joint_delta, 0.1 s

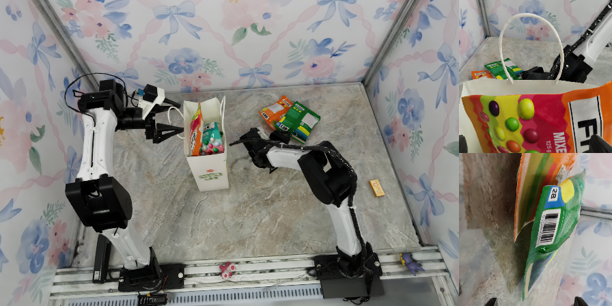R joints 34 128 79 -17 62 -29, 456 -173 47, 66 -62 -43, 34 -27 90, 52. L joints 6 109 110 -84 75 82, 379 184 325, 13 -96 -26, -99 -14 1, 83. Camera -103 46 970, 49 0 -87, -5 -100 -2

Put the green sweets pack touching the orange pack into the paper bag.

R473519481603471431501 L500500500500500500498
